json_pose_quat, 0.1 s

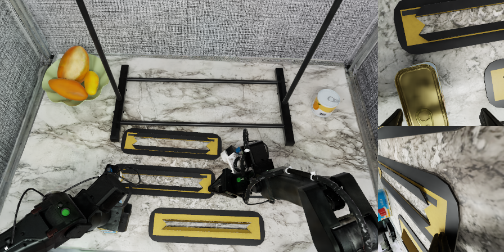R 251 -100 14, 7 73 -68, -1 -68 -74, 0. L 166 170 87, 33 -11 -94, -22 -97 4, 79. Camera -42 -30 893, 50 0 -87, 1 -100 0
{"right": {"position": [0.251, -0.100, 0.014], "rotation": [0.401, -0.915, 0.019, -0.032], "gripper": 0.000}, "left": {"position": [0.166, 0.170, 0.087], "rotation": [0.038, 0.978, -0.107, 0.173], "gripper": 0.079}}

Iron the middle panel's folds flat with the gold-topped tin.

{"right": {"position": [0.238, -0.113, -0.010], "rotation": [0.352, -0.935, 0.042, -0.008]}, "left": {"position": [0.163, 0.183, 0.089], "rotation": [0.015, 0.982, -0.058, 0.177], "gripper": 0.080}}
